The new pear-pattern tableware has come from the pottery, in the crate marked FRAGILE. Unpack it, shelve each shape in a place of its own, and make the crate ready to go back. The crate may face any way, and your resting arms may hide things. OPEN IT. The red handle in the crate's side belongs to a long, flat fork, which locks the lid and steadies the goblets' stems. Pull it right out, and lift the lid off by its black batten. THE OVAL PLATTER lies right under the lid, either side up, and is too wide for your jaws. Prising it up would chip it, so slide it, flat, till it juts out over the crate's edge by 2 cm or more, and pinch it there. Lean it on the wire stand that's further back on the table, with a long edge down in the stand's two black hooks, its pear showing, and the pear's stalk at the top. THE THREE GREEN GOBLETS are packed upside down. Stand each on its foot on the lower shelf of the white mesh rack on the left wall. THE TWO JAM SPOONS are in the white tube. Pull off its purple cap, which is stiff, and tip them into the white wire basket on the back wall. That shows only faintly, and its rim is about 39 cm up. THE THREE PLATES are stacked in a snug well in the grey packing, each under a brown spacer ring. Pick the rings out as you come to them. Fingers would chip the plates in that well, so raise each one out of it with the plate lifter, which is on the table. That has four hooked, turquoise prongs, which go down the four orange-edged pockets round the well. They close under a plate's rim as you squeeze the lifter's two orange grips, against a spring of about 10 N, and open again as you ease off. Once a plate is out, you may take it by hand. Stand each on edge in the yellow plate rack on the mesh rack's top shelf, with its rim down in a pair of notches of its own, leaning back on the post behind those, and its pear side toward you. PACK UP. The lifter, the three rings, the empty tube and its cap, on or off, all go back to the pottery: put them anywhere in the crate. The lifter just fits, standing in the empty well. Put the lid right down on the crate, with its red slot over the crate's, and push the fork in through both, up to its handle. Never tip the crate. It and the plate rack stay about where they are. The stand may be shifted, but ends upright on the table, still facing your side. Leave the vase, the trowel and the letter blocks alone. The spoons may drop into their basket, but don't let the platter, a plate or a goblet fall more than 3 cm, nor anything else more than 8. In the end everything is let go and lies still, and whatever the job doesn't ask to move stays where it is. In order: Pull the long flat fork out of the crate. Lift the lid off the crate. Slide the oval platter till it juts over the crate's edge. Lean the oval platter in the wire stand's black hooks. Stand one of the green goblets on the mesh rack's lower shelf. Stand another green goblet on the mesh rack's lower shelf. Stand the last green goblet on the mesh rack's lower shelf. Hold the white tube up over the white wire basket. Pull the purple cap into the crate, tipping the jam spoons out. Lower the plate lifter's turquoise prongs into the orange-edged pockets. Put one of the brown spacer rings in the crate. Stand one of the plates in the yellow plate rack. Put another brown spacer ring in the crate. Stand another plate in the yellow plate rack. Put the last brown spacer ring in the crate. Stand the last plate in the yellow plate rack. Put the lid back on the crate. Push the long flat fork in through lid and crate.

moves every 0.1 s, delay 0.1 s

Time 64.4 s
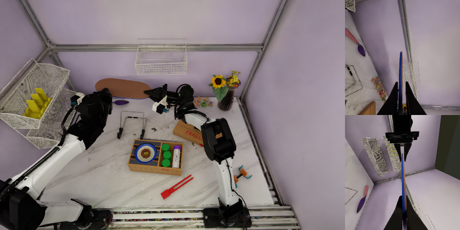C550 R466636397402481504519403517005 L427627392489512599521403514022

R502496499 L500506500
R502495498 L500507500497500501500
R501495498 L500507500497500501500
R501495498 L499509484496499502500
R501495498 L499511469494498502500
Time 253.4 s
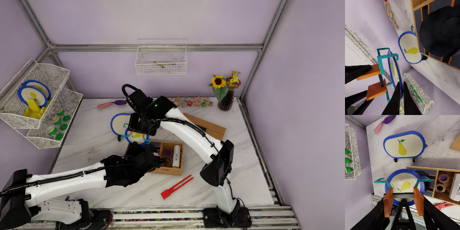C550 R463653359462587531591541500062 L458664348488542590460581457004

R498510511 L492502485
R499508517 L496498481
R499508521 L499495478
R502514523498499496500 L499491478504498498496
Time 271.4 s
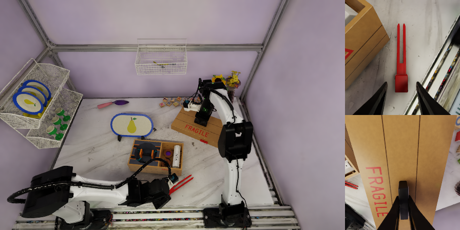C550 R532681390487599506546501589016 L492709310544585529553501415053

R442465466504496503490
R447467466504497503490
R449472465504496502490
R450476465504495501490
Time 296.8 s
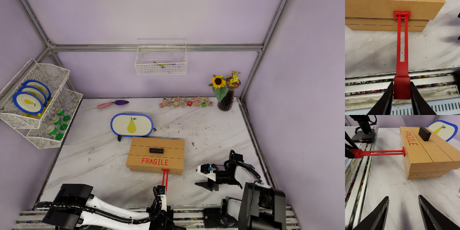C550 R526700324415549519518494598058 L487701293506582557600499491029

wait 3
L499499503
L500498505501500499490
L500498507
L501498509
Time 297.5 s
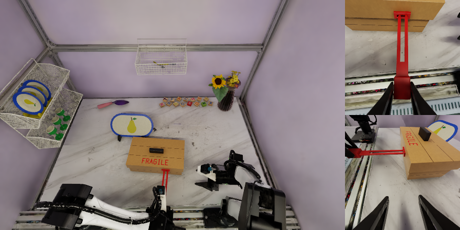C550 R526700324415549519518494598058 L487701292506582557600499491029

L502498511
L503499513
L504499515
L505500516
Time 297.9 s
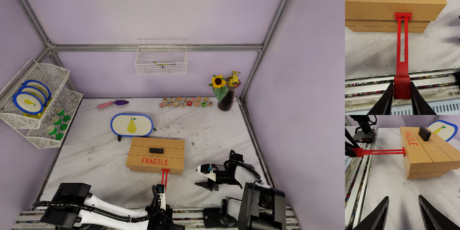C550 R526700324415549519518494598058 L486701294506582557600500491029

L504500517
L503500518501500500490
L502500514
L502500510
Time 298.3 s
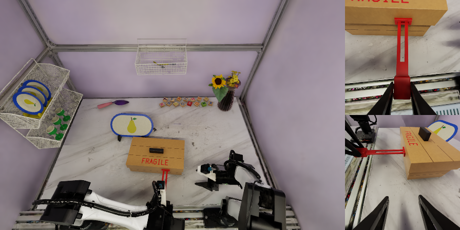C550 R526700324415549519518494598058 L487701297506582557600500491029

L502500507
L502500506
L502500506
L502500506
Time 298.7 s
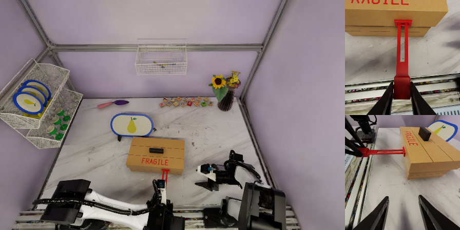C550 R526700324415549519518494598058 L487701298505582557600500491029

L502500505
L502500504
L502500502
hold
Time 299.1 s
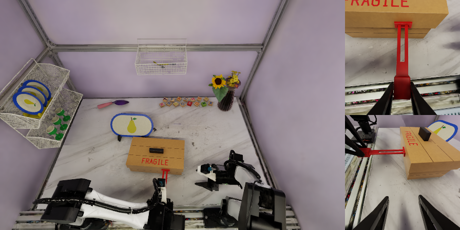C550 R526700324415549519518494598058 L487701299505582558600500491029

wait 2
L503500505
L505500510501502499490
L505500516
L505499519
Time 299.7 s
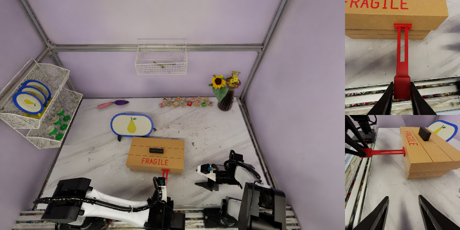C550 R526700324415549519518494598058 L487701302505581558600500491029

L505499519
L505498520
L505498520
L506498521
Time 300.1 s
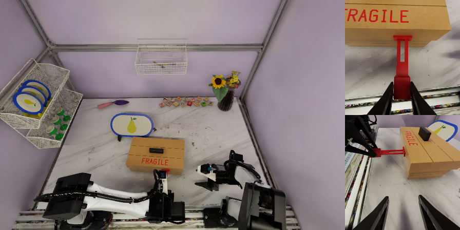C550 R526700324415549519518494598058 L488701309505581559600500491029

L506499520
L506499520
L506499520498502499490
L506500520
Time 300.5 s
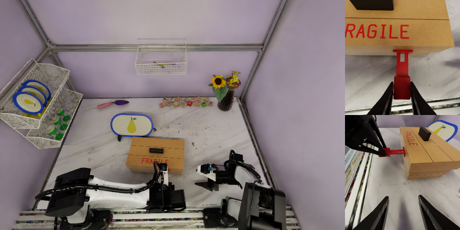C550 R526700324415549519518494598058 L488701316505581559600501491029

L506500520
L506500520
L506500517499501499490
L505499515
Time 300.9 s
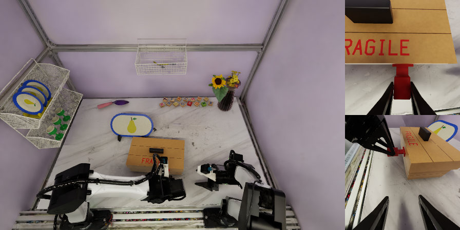C550 R526700324415549519518494598058 L489701323506581559600500490029

L504499513
L503499513500499499490
L503499510
L502499507
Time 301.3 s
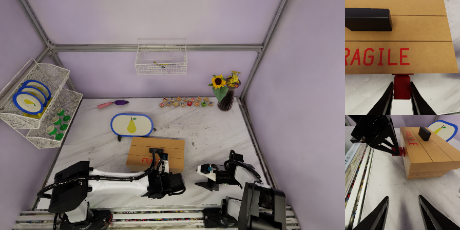C550 R526700324415549519518494598058 L489701327507581558599500489029

L502499505
L502499505
L502499505
L502499505
L502499505
L502499505
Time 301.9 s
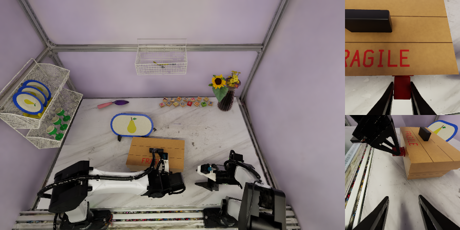C550 R526700324415549519518494598058 L489701327507581558599500489029

L502499504
L502499504
L501500504
L500500504
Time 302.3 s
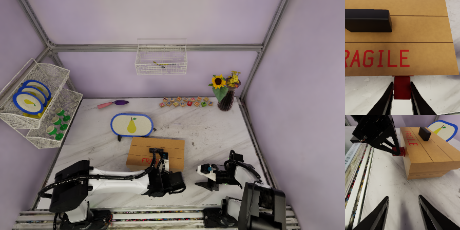C550 R526700324415549519518494598058 L489701327506582557599500489029

L501500504
L500500504
L500500504
L501500504
L500500504
L501500503
L501500503
L500500503
L501500503501499500523
L501500503501499500523
L501501501500499500516
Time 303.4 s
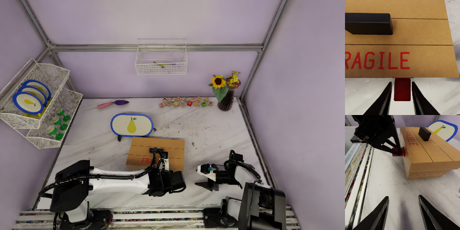C550 R526700324415549519518494598058 L489700329505581559600500491043

L503504489498503500500
L502504489497502501500
L501504490497502501500
L500504491498502501500
L501503492498502500500
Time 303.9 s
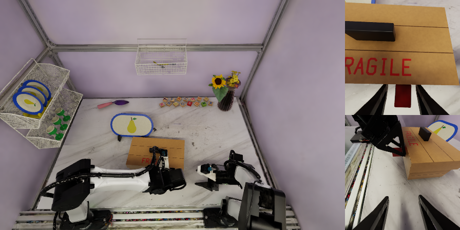C550 R526700324415549519518494598058 L489700331505580560600500493051

L495490486497501502500
L488478481497500504500
L481468477497499504500
L478460477
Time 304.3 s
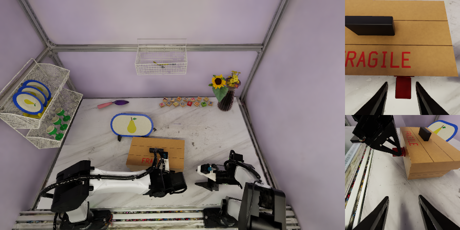C550 R526700324415549519518494598058 L489699327503581559600503492051

L470457475499497501500
L465459472499497501500
L469460470500499500500
L475460470500501498500
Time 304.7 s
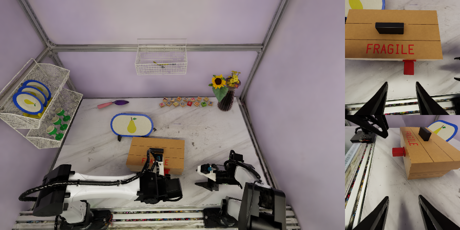C550 R526700324415549519518494598058 L483687318504581558600502492051

L482471481
L487482492
L489491499
L491494501
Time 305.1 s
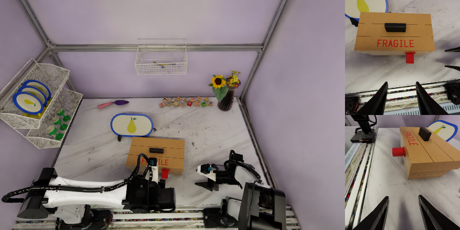C550 R526700324415549519518494598058 L480680311507581558599499490051

L493494501
L494494502
L495494501
L497494501
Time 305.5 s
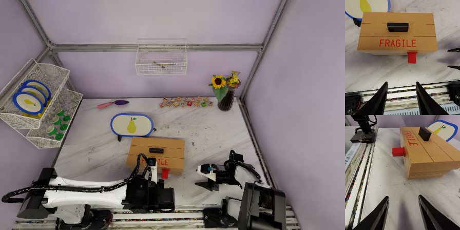C550 R526700324415549519518494598058 L479680311505581558600501490051

L499495501
L500498501
hold
hold
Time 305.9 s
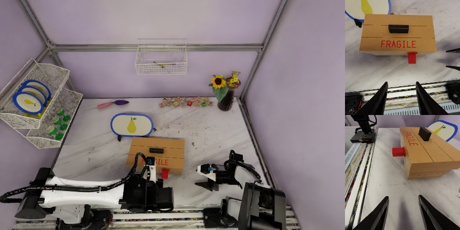C550 R526700324415549519518494598058 L478678311506581558600500490051

hold
hold
hold
hold
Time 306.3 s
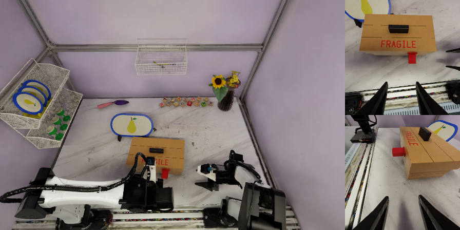C550 R526700324415549519518494598058 L478678311506581558600500490051

hold
hold
hold
hold
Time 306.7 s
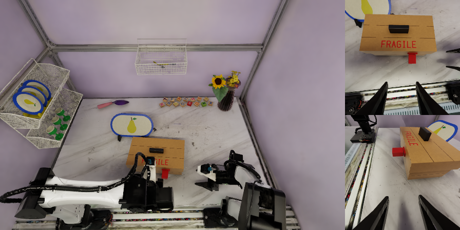C550 R526700324415549519518494598058 L478678312506581558600500491051

hold
hold
hold
hold
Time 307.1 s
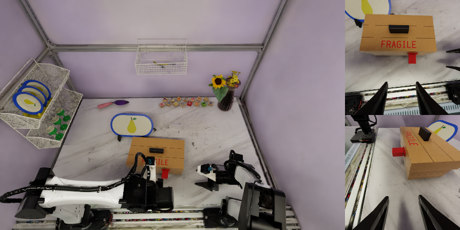C550 R526700324415549519518494598058 L478678312506581558600500491051

done
